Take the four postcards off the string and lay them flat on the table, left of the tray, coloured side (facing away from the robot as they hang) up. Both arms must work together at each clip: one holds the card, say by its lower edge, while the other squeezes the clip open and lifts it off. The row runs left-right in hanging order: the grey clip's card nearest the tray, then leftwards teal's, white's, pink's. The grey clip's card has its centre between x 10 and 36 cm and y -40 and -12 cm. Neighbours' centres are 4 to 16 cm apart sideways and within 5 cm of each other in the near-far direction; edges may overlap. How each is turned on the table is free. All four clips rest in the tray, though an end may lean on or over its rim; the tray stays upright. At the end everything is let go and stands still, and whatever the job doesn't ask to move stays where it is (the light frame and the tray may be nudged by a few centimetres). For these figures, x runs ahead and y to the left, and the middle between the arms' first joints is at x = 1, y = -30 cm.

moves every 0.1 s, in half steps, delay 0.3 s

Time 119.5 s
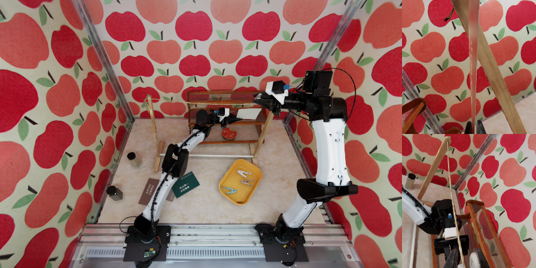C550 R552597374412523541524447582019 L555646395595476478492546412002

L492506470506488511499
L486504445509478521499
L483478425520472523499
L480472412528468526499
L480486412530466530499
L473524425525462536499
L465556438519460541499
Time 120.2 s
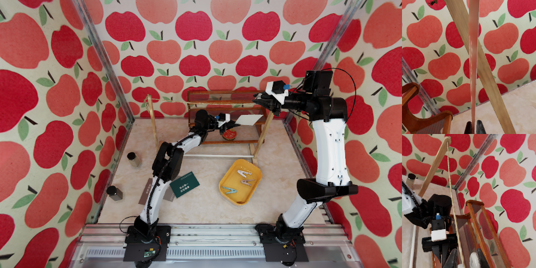C550 R552596374412523541524447582019 L552647385599488490497547412002

R498496474500506500490 L453574448515460542499
R497490450500510500490 L443574453515460542499
R497496424499514498490 L440566458516464538499
R493488402503514498490 L442556464516470533499
R493492402503514498490 L448550469515474529499
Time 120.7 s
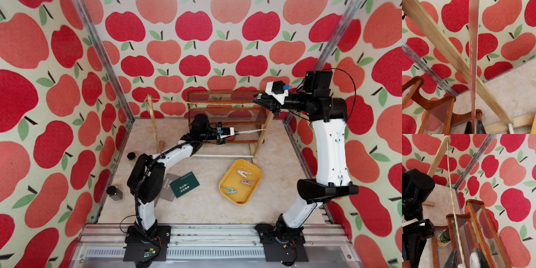C550 R553599373413525542525450583019 L544650371599509513505558419002

R496522430498510494490 L450552471511476527499
R498554458491508492490 L448552469510478525499
R499582478484504489490 L447550467511478524499
R497568490487502493490 L460534475509484518499
R497562487491500492490 L460534475509486518499
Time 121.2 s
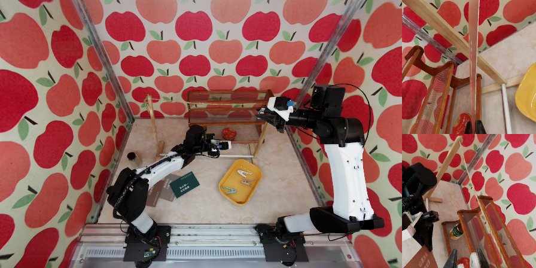C550 R552601355416529546528450582019 L534659365591526533509566426002

R496562478493498490490 L459536476509484518499
R495574471491494489490 L450546468509482521499
R497554477495494491490 L461536472507486515499
R497558480493494490490 L460534475508486517499
R496568478491494489490 L458536475509484518499
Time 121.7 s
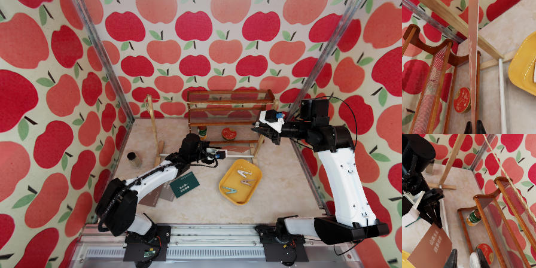C550 R551617353419540542526461588019 L525665360582535546509572431002

R495586471486492488490 L450546468509480521499
R496566475490494490490 L461536472507486515499
R496564475491494492490 L459534476508484517499
R496568472490494490490 L456538479508482517499
R495584471487492490490 L450546471509480521499
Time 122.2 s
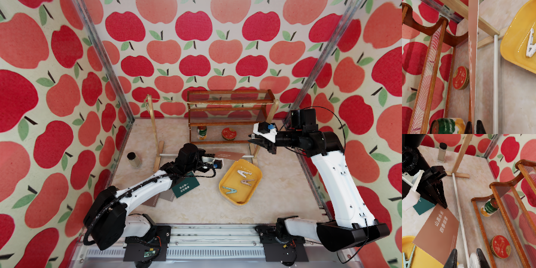C550 R551632350420549535521468592019 L517671355572541557507576436002

R496562478493494490490 L459538476505484516499
R496564478493494490490 L459534479506484518499
R496566478493494490490 L453538478508482517499
R496582475490492490490 L447548470509480521499
R497562480492494493490 L456540476505484516499
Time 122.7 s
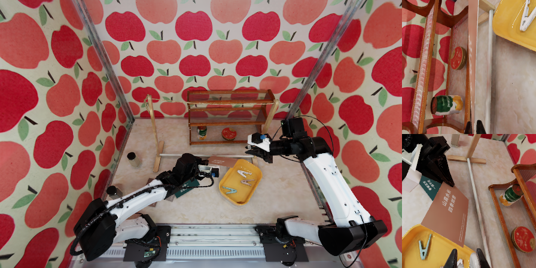C550 R550646347423557528517476596019 L510675352560545566506580441002

R497562482494494492490 L457536480506482518499
R494564482494492492490 L451538479508480517499
R494582479490492490490 L444548473509478521499
R497564482492494493490 L453540478505482516499
R496568485492494493490 L450540481508478517499
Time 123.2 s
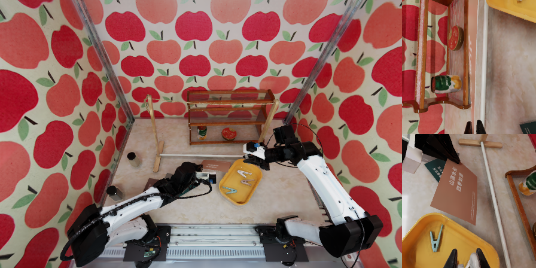C550 R550660344426564519513485598019 L502681347547547575502584446002

R496574488492494493490 L445546477509474518499
R495574486492494493490 L445548474508476517499
R496582488491494492490 L446554479508474517499
R495582491492494493490 L448554485509474515499
R494564492496494495490 L460546488507480510499
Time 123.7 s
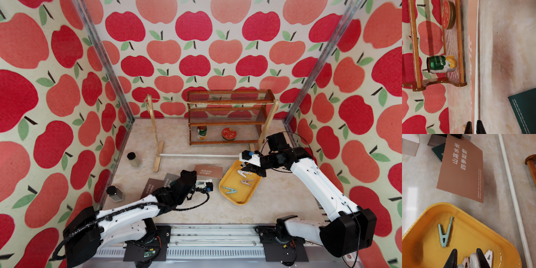C550 R550675340429569512510493599019 L494689341532548582496587450002

R495570494496494495490 L471552495506480508499
R495570494498494497490 L482554499507482502499
R495562494 L489546499506486498499
R497562492 L492540499506488495499
R496552498502496499490 L497524502507490490499
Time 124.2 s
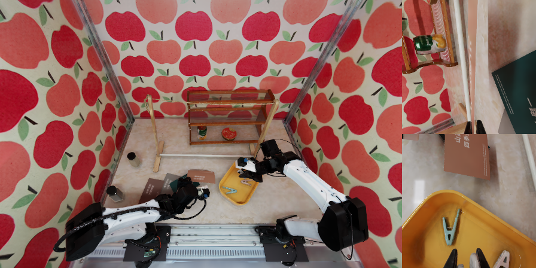C550 R550688339432573507508498600019 L488698339516548586490588453002

R495552496 L501524502505492491499
R495548496 L498526497504494492499
R495534494 L498518497504496492499
R496528495500498500490 L498512497504496492499
R497526492 L496506498502496493499
